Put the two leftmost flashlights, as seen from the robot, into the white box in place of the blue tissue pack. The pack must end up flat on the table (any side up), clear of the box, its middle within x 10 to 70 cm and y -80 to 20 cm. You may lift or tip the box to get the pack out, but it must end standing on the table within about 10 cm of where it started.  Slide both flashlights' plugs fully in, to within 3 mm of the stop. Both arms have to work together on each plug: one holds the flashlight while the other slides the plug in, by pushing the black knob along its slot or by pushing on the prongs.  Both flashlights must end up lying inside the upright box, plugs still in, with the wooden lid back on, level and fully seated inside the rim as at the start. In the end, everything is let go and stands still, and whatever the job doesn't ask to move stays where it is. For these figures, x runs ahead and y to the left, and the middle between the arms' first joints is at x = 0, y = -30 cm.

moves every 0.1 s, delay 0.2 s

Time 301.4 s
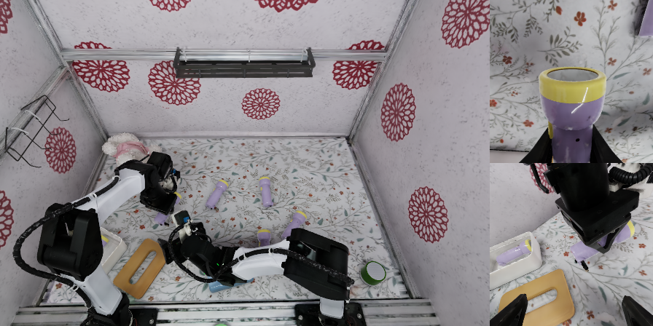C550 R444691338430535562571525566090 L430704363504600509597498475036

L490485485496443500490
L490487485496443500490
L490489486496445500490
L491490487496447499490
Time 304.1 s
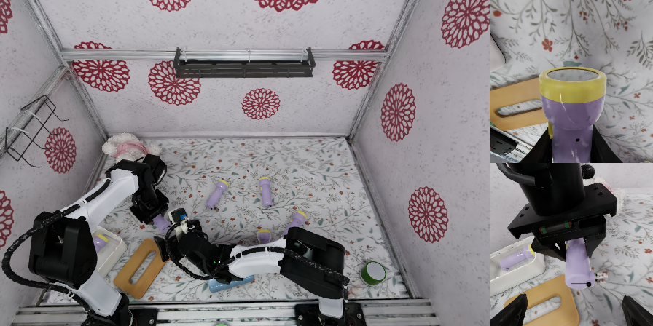C550 R439691342428533561570527567090 L425699353500600498569501573036

R485515511
R492509506
R498508503
R499509503
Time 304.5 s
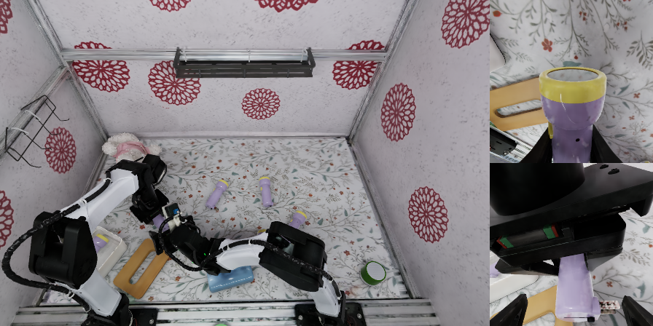C550 R434695346428535561569527567090 L425699354500600499569501573036

R499509503
R499509503
R500509503
R500507502
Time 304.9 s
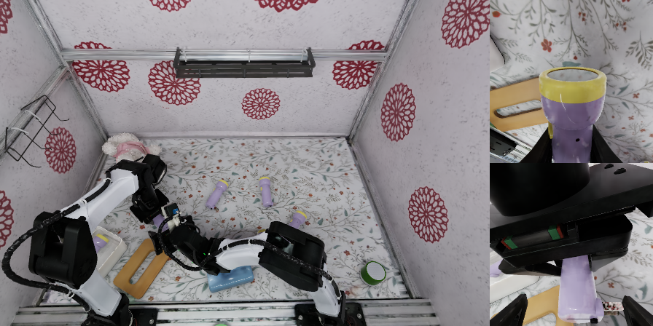C550 R433695346428535560569526567090 L425699354500600499569501573036

R500503501
hold
hold
R500500500500500500460
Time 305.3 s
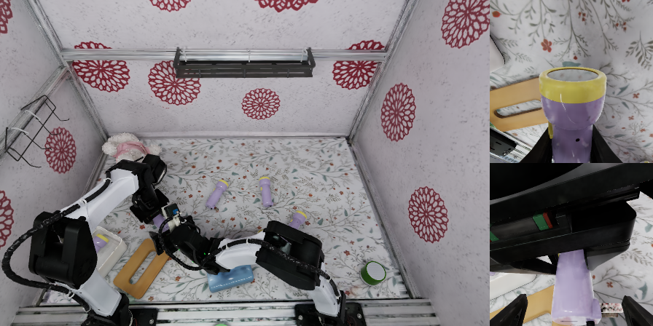C550 R433697347428535560569526568090 L425699354500600499569501573036

R500500500500500500460
R500501500500500500460
R499499498500499501476
R500500498500500500486
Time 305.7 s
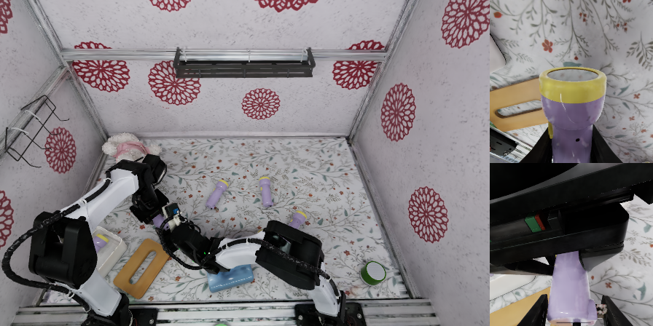C550 R433697347428535560569526568042 L425699354500600499569501573036

R501501499500500500490
R501500499500500500490
R501500500500501500490
hold
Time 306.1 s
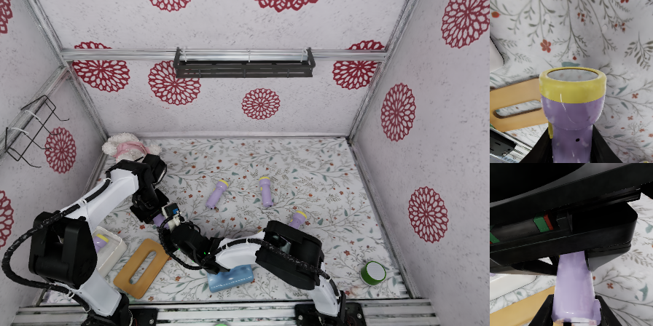C550 R433697347428535560569526568037 L426699354500600499569500573036

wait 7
R502501501
R502501501
R502501501
R502501501
hold
hold
R501500500500500500526
R502500500500500500526
R510495490499499500529
R517490480499498500512
R525480473500498501518 L492499505501502500490
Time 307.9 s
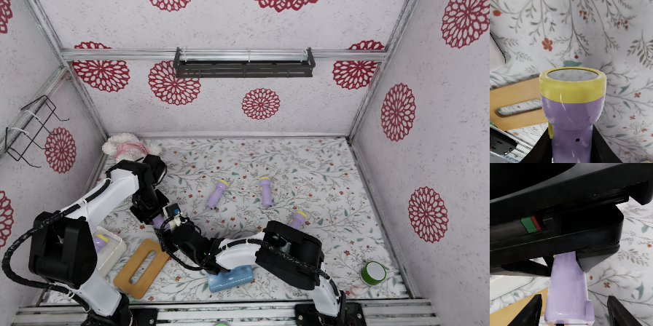C550 R435698347430535562571525566068 L425699353500600498569502572036

R524466469501498503512 L485499508501503500490
R518465473501498504511 L466499494504519498490
R514473479500498502505 L452499480506534497490
R509488488 L443497465509549496490
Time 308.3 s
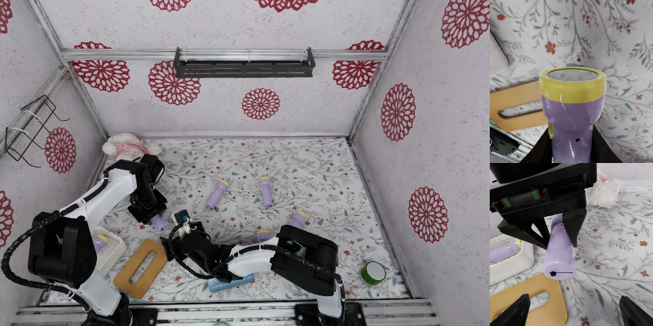C550 R444693340429534562570524567087 L421700353500600498571501571036

R506498492 L442493464512558494490
R502500494499498498500 L443494466514564494490
R500499494 L443497466513568494490
R499497494 L444499463512571494490
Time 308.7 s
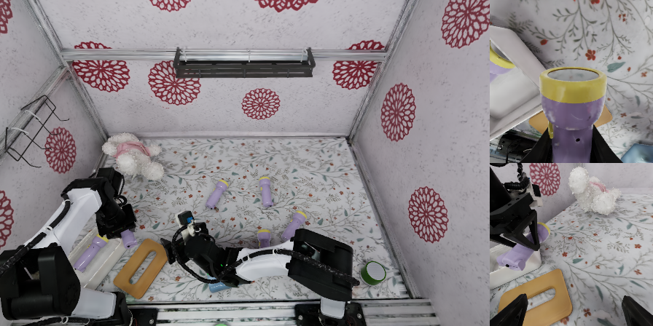C550 R446691338430534563571524566089 L400699339504600504592494539036

R499497494499497499500 L442499460513573494490
R499496495 L452498465512566494490
R499496496 L462498471512558494490
R498497497 L477498483510545495490
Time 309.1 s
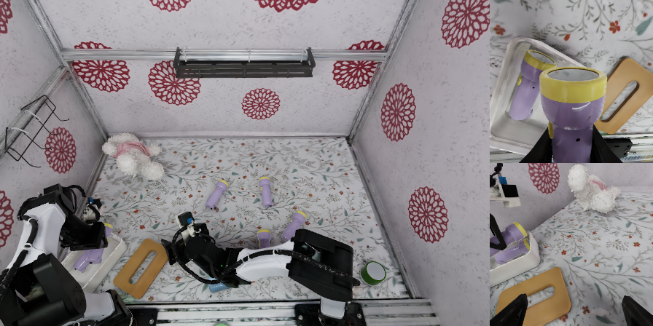C550 R446691337430535562571524566089 L383699327511599507599489495036

R498499498 L491496498509533496490
R498500499 L501494509508522498490
L502494511507513498490
L501495511506507498490
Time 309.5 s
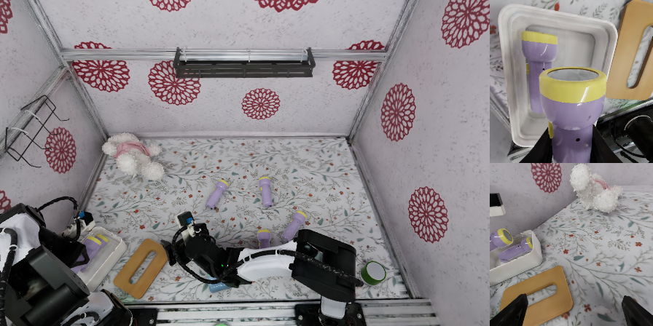C550 R446690337429535561570524567089 L377699320517598506592487463036

L501495511505504498490
L501496509504502498490
L501498506503501498490
L501500503
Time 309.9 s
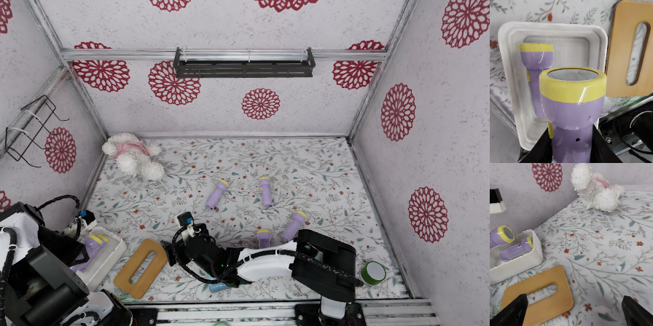C550 R446690336429535561570524568089 L377698322518598509589487456036

hold
hold
hold
hold
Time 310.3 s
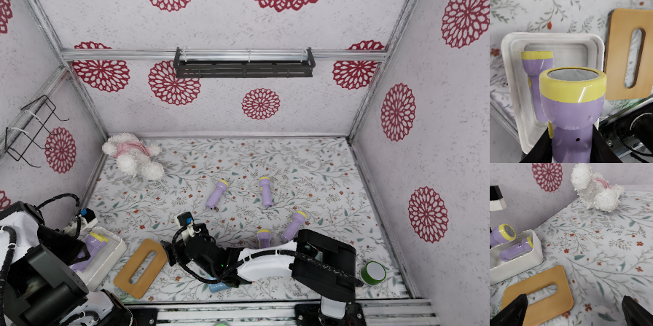C550 R446690336429535561570524568089 L378698323520598510589487455036

L502514501499498501490
L505528502
L507542500
L506548499
L500541499501497502490
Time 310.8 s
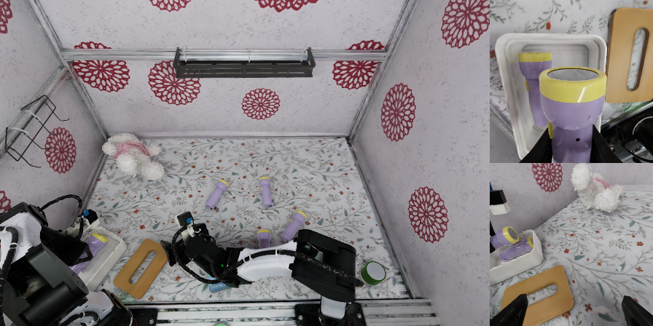C550 R446690336429535561570524568089 L380704323521597509588485455036

L497533500502497503490
L495526500502498503490
L495524498501498503490
L496518497
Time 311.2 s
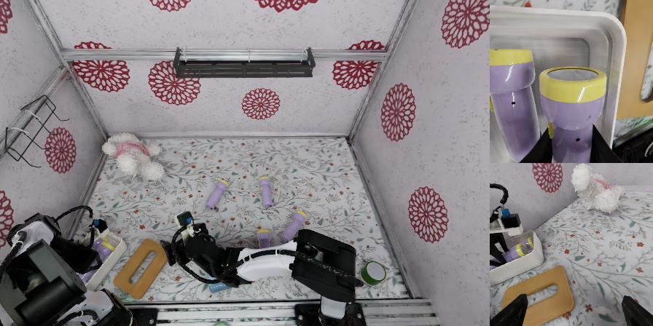C550 R446690336429535561570525568089 L381714322521597509588486456036

L498512497
L498507497
L499506496
L501506495
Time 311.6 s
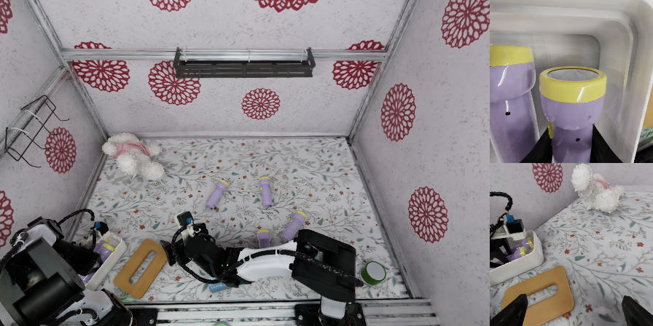C550 R446690336429535561570525568089 L380717323519598511589487456036

L501506495
L501505495
L499502497
L498501498
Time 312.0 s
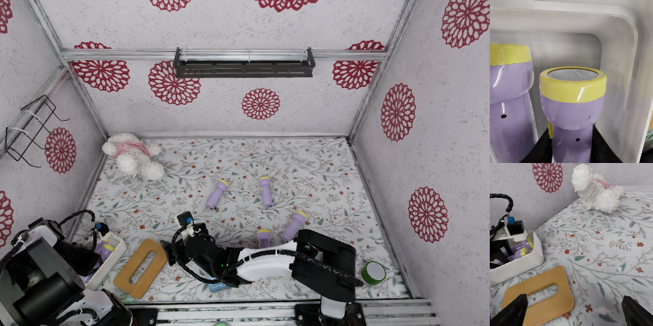C550 R446690336429535561570525568089 L381719322520598510589487457036

hold
hold
hold
hold
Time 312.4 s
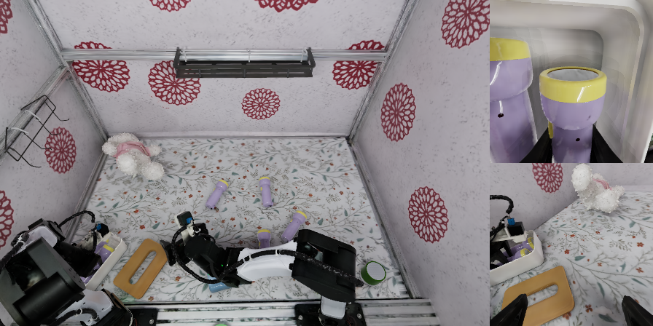C550 R446690337429535561569525568089 L380719322519598510589487457036

hold
L501499500500500500514
L501499500500500500506
L499492499
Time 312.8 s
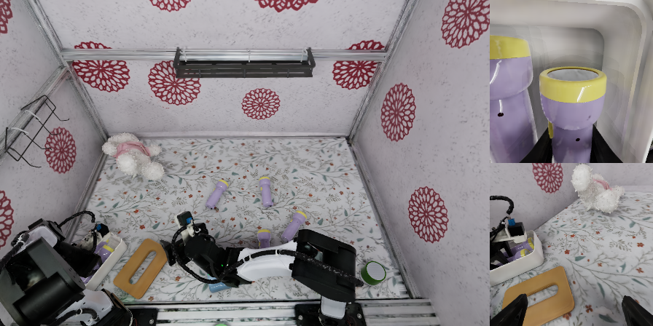C550 R446690337429535561569525568089 L380719321518598510589487457037

L499486498
L495468497
L490451497
L494444497
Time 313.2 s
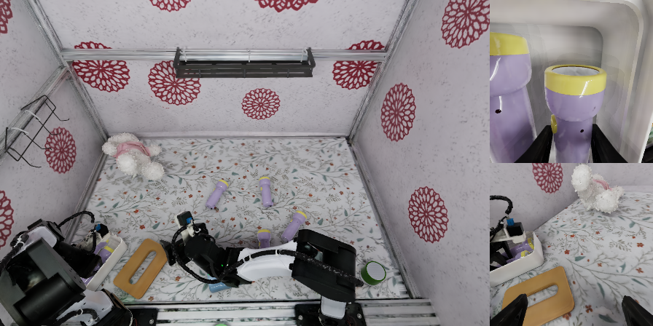C550 R446690337429535561570525568089 L380717321519598509590486458042

L504446495498503501500
L531466496494503503479
L550481500491502507479
L560492504490500509476
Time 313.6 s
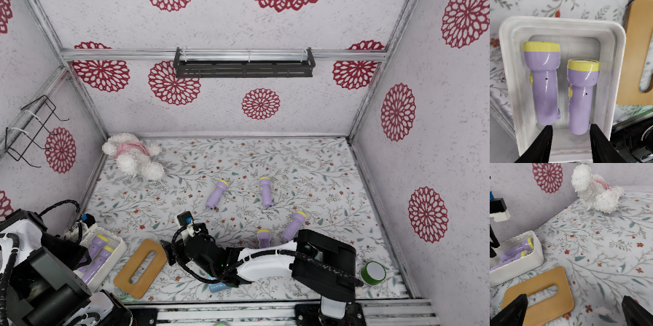C550 R446690337429535561570525568089 L378701322514598511591492458032

L556499502490495510486
L537502500491491509487
L522502500493489508495
L507501499496489506500
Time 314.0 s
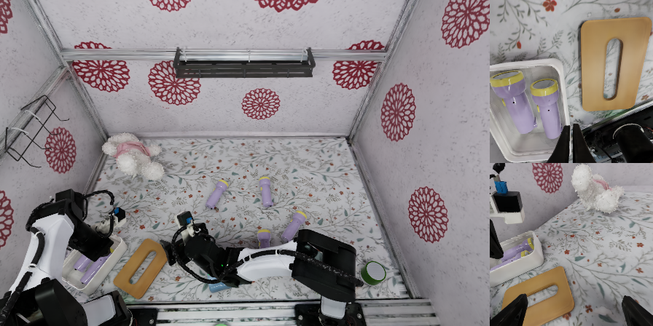C550 R446690337429535561570525568089 L399699325506600503586497449000

L501501499497492504500
L498501499498495503500
L498501499498498502500
hold
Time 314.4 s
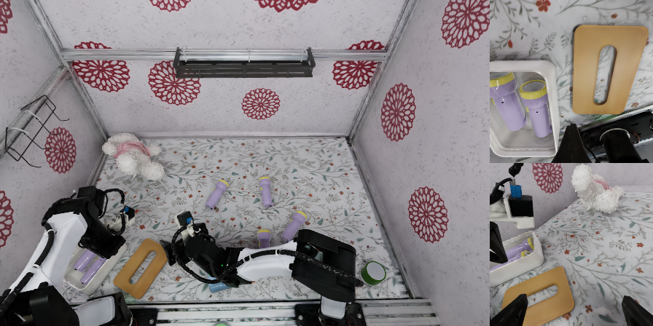C550 R446690337429535561570525568089 L400699325501600500591499458000

hold
hold
hold
hold
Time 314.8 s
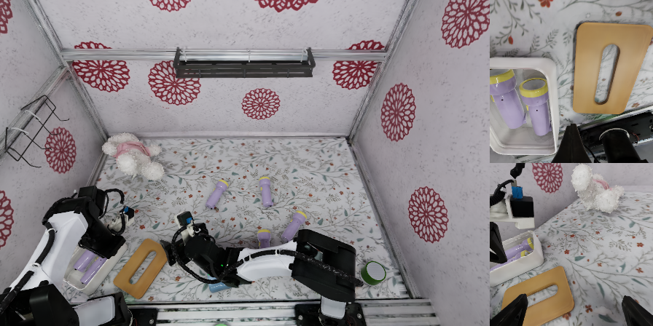C550 R446690337429535561570524568089 L400699325500600499591499458000

hold
L505504501
L509508501
L521521500
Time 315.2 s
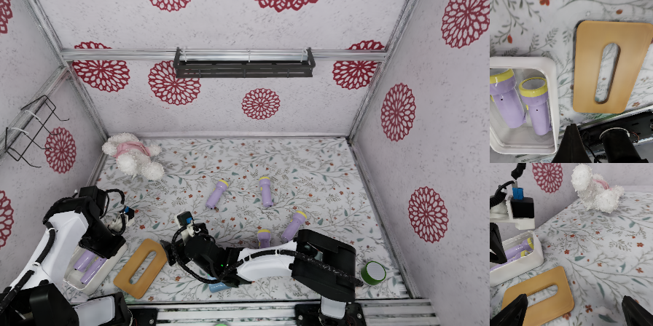C550 R446690337429535561570524568089 L400699325500600499591500458000

L528531500501500500500
L535539502
L537540506505498500500
L528536510506496499500
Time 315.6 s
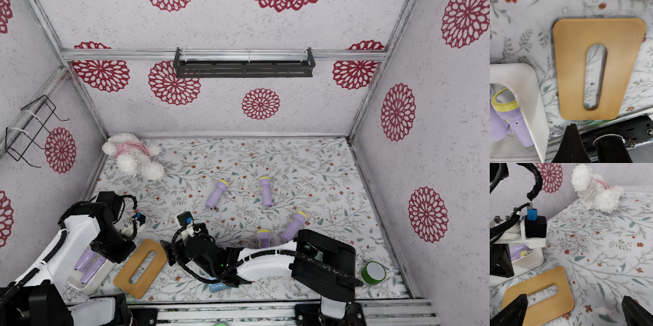C550 R446690337429535561570524568089 L409708322499600494588498453000

L519531512506495499500
L509526514506494498500
L505524513506496498500
L503516510505497498500
